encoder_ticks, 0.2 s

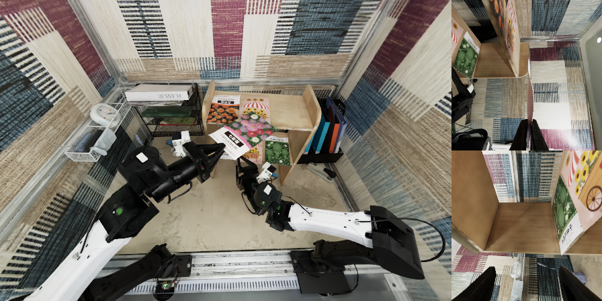R joints 62 82 44 42 42 87, 302 1 293, 95 32 3, 3 2 -100, 68. L joints -42 56 76 -20 10 -88, 226 69 479, 61 -79 -1, -1 -3 100, 2. Camera -41 58 799, 63 -1 -78, -3 -100 -1
2751,2982,2553,2524,2529,3044,68,1574,2680,2908,1819,2167,1049,2

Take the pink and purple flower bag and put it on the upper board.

2677,2807,2499,2377,2268,3059,59,1622,2675,2904,1804,2283,1050,0
